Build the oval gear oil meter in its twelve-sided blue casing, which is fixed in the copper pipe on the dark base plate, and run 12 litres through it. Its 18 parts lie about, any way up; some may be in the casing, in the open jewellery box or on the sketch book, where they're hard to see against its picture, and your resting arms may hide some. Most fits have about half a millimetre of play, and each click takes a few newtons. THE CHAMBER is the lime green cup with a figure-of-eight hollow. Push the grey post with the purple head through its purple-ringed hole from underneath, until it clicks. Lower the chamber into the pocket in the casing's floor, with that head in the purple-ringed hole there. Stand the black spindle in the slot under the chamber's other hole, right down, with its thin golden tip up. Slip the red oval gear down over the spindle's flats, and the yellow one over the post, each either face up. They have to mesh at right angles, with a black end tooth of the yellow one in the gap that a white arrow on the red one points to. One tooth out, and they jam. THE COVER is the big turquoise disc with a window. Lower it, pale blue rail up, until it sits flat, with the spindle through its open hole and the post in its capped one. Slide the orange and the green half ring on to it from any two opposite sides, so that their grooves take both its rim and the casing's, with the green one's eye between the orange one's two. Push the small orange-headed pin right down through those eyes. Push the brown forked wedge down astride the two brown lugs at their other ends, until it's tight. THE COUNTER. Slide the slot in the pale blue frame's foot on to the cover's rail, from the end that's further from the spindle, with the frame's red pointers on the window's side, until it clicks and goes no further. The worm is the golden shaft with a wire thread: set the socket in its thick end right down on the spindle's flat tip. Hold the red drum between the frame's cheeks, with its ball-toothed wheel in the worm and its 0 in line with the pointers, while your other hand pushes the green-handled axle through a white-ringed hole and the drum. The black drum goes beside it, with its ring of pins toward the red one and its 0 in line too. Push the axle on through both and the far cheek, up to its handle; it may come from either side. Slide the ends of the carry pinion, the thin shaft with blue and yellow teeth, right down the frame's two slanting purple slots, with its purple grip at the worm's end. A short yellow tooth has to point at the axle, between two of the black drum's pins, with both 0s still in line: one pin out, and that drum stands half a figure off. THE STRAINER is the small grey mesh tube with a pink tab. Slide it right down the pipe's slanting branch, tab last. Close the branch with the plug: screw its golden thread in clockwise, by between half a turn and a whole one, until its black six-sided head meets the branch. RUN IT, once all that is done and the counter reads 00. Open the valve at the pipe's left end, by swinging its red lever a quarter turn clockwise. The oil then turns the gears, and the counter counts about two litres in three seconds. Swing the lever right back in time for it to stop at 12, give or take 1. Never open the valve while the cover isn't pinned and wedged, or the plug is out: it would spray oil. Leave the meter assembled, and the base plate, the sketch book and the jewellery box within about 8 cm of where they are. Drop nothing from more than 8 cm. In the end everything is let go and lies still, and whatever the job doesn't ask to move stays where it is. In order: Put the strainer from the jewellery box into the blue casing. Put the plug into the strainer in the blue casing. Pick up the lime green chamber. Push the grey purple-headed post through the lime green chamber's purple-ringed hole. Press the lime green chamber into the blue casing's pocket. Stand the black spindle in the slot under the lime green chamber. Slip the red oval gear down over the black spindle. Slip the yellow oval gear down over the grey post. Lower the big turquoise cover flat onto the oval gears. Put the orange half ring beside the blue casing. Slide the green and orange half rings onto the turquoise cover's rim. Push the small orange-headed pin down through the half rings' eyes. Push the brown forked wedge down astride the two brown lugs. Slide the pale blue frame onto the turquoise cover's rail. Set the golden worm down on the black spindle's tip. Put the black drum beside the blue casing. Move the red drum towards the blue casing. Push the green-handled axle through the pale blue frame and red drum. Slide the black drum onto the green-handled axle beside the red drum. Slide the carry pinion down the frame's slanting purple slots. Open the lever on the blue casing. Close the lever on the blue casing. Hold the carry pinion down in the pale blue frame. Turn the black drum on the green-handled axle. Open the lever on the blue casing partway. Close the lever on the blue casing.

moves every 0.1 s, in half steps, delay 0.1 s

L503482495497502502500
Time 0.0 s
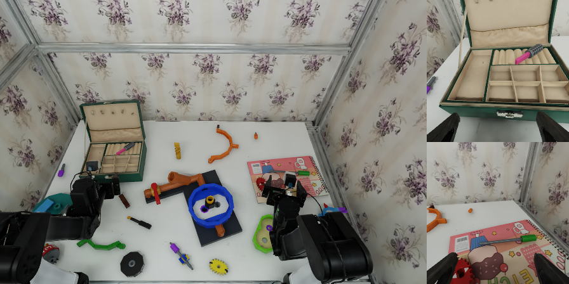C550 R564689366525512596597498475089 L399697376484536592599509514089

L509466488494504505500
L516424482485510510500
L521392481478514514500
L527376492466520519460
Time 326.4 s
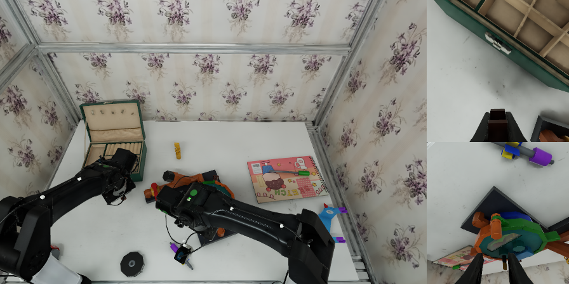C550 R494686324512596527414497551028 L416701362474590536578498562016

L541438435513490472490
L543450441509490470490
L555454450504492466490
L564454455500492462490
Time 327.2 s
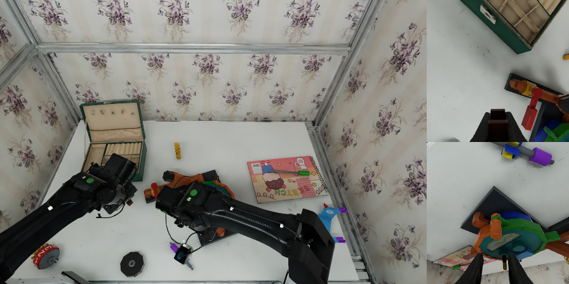C550 R494686324512596527414497551028 L430684349494589545571472564016

L581440490494500454490
L583440493491502453490
L576446496491502459490
R497496505501506504500 L582450501487504457490
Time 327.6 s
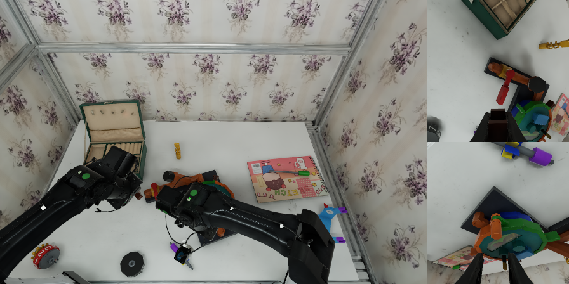C550 R494686324512596527414497551028 L440675349511588546564459564016

R490490510503512510500 L588458502481506454490
R490490510503512510500 L573468499483506462490
R484476518508522519500 L576464504482508458490
R477464526510530525500 L582460507480510455490
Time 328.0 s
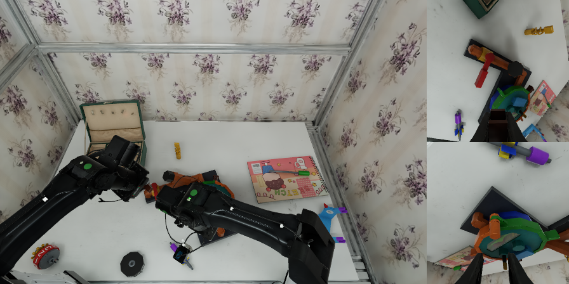C550 R493686324511596527416495554028 L449670351525587541558452566016

R470448533513536533507 L592456514478512449490
R471440538513540536507 L596458516475512446490
R475438540511542537500 L589462516472512445490
R478436537510544538500 L589462519473512443490
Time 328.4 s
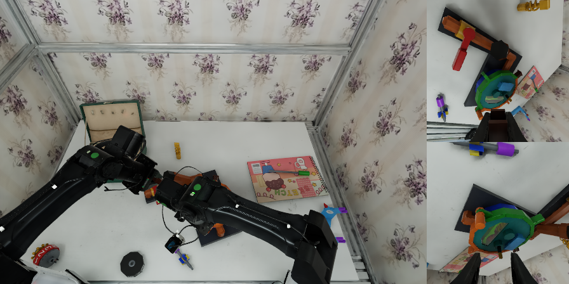C550 R490679328503595532426481564034 L460667353543585531551449569016

R478434537510544538500 L586462522473514443490
R477432536508544539500 L584462520473516443490
R479430534508542539500 L581464523473516443490
R482430535505542539500 L578466522473516443490
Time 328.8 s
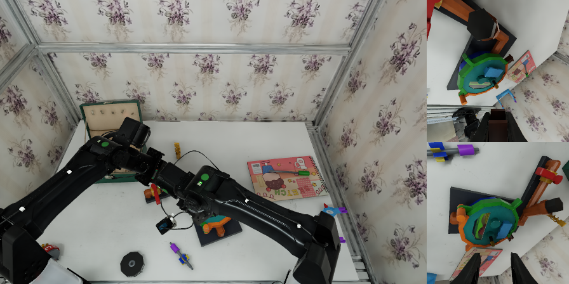C550 R487670333494592538444465575034 L469666357561577518543449574016

R483432534505542539500 L570468519474516447490
R484432535504542540500 L561468516476516450490
R486438534504542540500 L546464510485514461490
R487440535504540540500 L532462505491510469490
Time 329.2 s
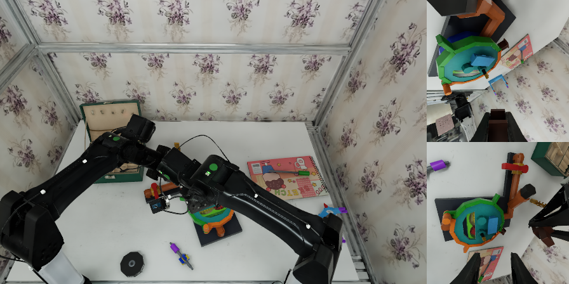C550 R485660338485589543466454582034 L477667360575566506537451579016

R487446535503540543500 L522462503497508477490
R484446535503538543500 L518464504498506481490
R485456530504530535500 L515468503498504484490
R481458530507528538500 L514470505498504484490
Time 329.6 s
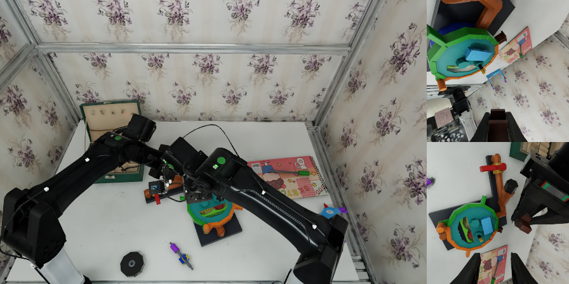C550 R484654342481586547488450586034 L479666360578562504535451580016

R482462532505528539500 L512476503497504487490
R485466532506526536500 L508488501498504491490
R485474532506526536500 L506496498496502495490
R483484531504524535500
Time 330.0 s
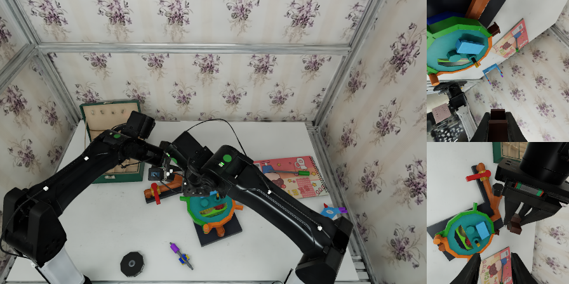C550 R483649345475582552505448585034 L480662361582558503533449579016

R485486532504526535500
R483486534506526536500
R483488534507524538500
R485488530506520533500
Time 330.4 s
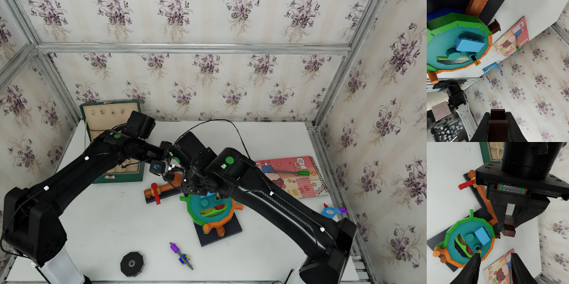C550 R483650347472579555519449584034 L481662360582557502533450580016

R485482527505514526500
R484478522506510521500
R486482518505506516500
R490484516504504515500
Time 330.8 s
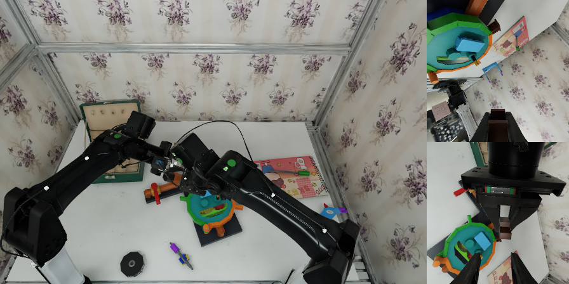C550 R482650349470576557528450582034 L481662360582557502533450580016

R491486515504504512500
R491488512503504510500
R495492507502502506500
R497496502
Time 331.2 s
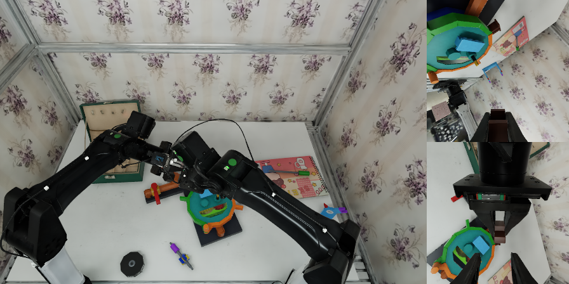C550 R481649350467574559532450581034 L481662360582557502533450580016

hold
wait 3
R497512510
R494522518
R491528525
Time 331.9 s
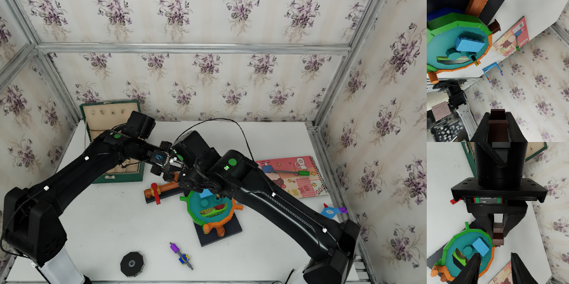C550 R481649351466573559533450580034 L481662360582557502533450580016

R489528524
R484528522
R483532521
R485536520499494496500
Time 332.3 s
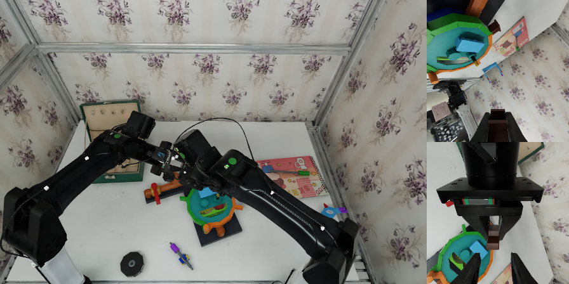C550 R481650354466572560535450579034 L481662360582557502533450580016

R487534515498494494500
R487532515498494494500
R485528517499496496500
R487528515499496496500
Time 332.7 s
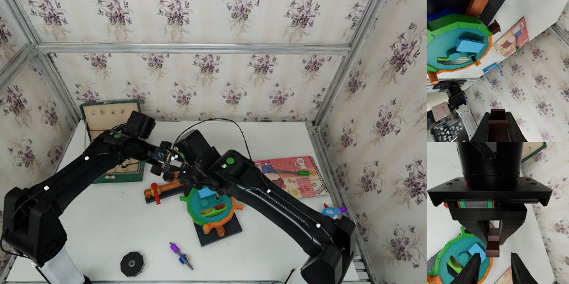C550 R480652355465572560535451580034 L481662360582557502533450580016

R489528511498496494500
R491526507498496494500
R492524506498496494500
R492524506498496494500
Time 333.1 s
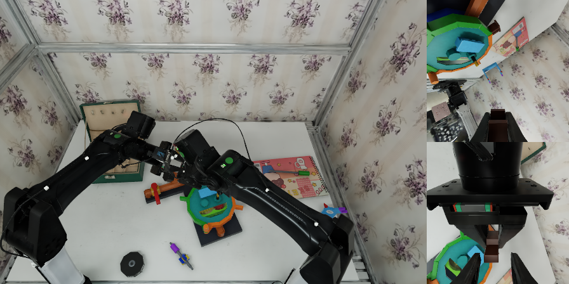C550 R479653356464572560535451580034 L481662360582557502533450580016

R492522506498496494500
R494520505498498494500
R497514502
R500506500
